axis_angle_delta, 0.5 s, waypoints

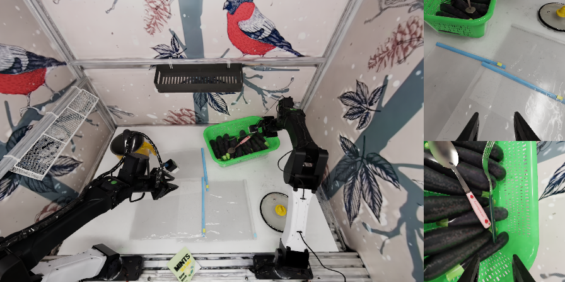R 565 -298 142, 45 45 -78, 82 15 56, 34. L 265 100 158, 34 -64 -68, -88 -47 0, 39. Camera -52 -58 795, 64 0 -77, -1 -100 -1

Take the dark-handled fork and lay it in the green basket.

right position: -1.8 0.0 4.4; rotation: -0.37 -0.92 0.15 1.3; gripper: 3.5
left rotation: -0.71 0.24 -0.67 0.1; gripper: 4.0
